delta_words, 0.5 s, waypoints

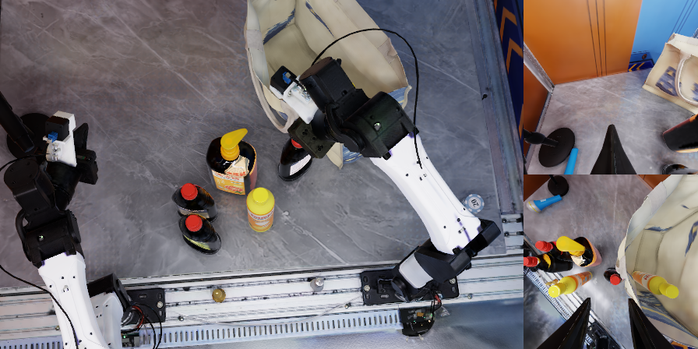R 74 1056 381, -35 89 30, 64 0 77, 47. L -325 1118 391, 21 33 92, 98 -1 -22, 0. Camera 1376, 0 96 27, 100 0 0

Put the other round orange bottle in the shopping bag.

R left 56 down 44 near 116 tipnear 3 ccw 10 tipright 3 open 1 L right 0 tipaway 0
